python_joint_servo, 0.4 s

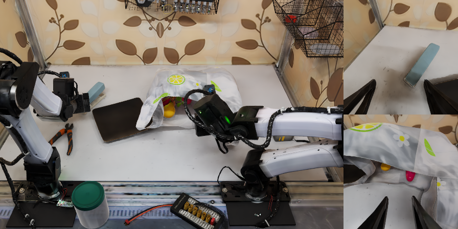R joints 63 41 20 -21 42 32, 199 -161 126, 85 19 -49, 21 -98 -2, 44. L joints -5 82 20 31 -15 -7, 356 320 72, 84 20 -50, 22 -98 -3, 92. Camera -521 -55 756, 76 0 -65, 0 -100 0
right.servo_j([1.093, 0.716, 0.345, -0.368, 0.735, 0.561])
right.gripper.move(0.044)
left.servo_j([-0.084, 1.433, 0.353, 0.538, -0.269, -0.130])
left.gripper.move(0.092)

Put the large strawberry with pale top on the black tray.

right.servo_j([1.241, 1.243, 0.222, 0.205, 0.843, 0.689])
right.gripper.move(0.030)
